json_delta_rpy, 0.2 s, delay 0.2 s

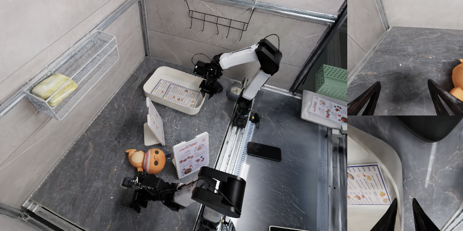R 222 -309 54, 6 3 -100, -100 5 -6, 31. L 352 351 72, 85 22 -47, 23 -97 -4, 94. Camera 75 510 955, 24 -55 -80, -92 -40 0

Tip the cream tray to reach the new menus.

{"right": {"position": {"x": -2.6, "y": 0.5, "z": 1.3}, "rotation": {"roll": 0.3, "pitch": 0.2, "yaw": 0.1}, "grip": 0.00}}
